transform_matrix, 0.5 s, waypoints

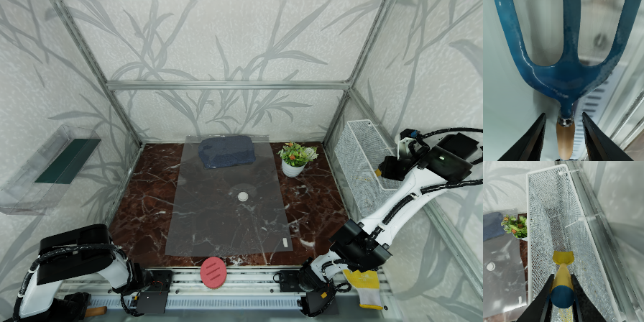R 267 -533 370, 66 -11 -74, -20 -98 -4, 24. L -100 479 18, 0 3 -100, 99 14 0, 51. Camera -129 -69 883, 64 1 -77, 0 -100 -1
right matrix: 0.720 -0.205 0.663 0.267 -0.175 -0.978 -0.111 -0.533 0.671 -0.036 -0.741 0.370; gripper: 0.024
left matrix: -0.143 0.990 -0.004 -0.100 0.989 0.143 0.031 0.479 0.031 0.000 -1.000 0.018; gripper: 0.051

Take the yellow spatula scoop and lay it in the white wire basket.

right matrix: 0.719 -0.205 0.664 0.267 -0.171 -0.978 -0.116 -0.533 0.673 -0.030 -0.739 0.371; gripper: 0.036
left matrix: -0.141 0.990 -0.003 -0.099 0.990 0.141 0.030 0.479 0.030 0.002 -1.000 0.018; gripper: 0.010
